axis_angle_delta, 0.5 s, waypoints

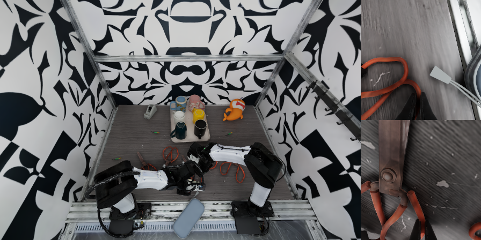R 188 -55 14, -9 11 -99, 62 -77 -15, 7. L 107 -4 19, 3 -52 -85, -97 20 -16, 9. Camera -126 69 901, 63 -2 -78, -1 -100 1

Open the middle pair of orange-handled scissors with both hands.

right position: 0.0 0.0 0.0; rotation: -0.43 -0.33 -0.84 0.1; gripper: 0.3
left position: 0.0 1.8 0.0; rotation: 0.06 0.00 -1.00 7.9; gripper: 0.4
